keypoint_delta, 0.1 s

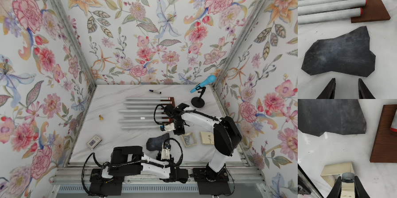R 199 810 372, 16 99 -5, 3 5 100, 20. L 88 848 250, -2 62 78, 100 8 -4, 37. Camera 887, 0 77 63, 100 0 0

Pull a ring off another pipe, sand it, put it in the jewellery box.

R535481493473506530467502490 L487471490535488497526496509
